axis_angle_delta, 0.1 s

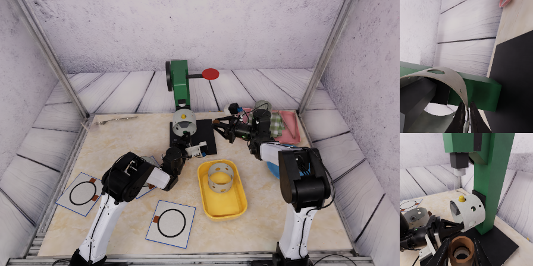R 482 -113 215, 46 88 -9, 89 -46 -4, 27. L 526 7 95, 96 -29 2, -3 -19 -98, 5. Camera -133 -49 875, 65 0 -76, -2 -100 -2

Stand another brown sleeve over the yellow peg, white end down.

right position: 1.9 3.5 2.3; rotation: 0.52 -0.79 0.32 5.4; gripper: 1.1
left position: 0.1 0.1 -0.3; rotation: 0.93 0.37 -0.03 0.8; gripper: 0.0
